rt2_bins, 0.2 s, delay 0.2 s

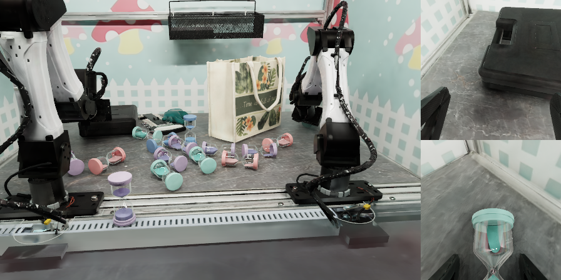R 540 -477 20, 70 -46 -54, -61 -79 -12, 57. L 387 331 108, 92 27 -29, 27 -96 -4, 93. Camera -560 28 346, 94 -9 -34, -9 -100 0

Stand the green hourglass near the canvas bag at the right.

0 128 128 128 128 128 128 100 128 128 128 128 128 128 0
